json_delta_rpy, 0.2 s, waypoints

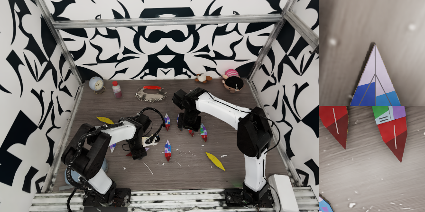R 292 -58 98, -2 0 -100, -23 -97 1, 48. L 211 190 13, -1 1 -100, -93 -37 1, 64. Camera -148 70 882, 60 1 -80, 1 -100 -1

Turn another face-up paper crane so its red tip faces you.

{"right": {"position": {"x": 0.1, "y": 0.1, "z": 0.0}, "grip": 0.51}, "left": {"position": {"x": -0.9, "y": 0.7, "z": -2.9}, "rotation": {"roll": 0.0, "pitch": 0.1, "yaw": 0.0}, "grip": 0.61}}
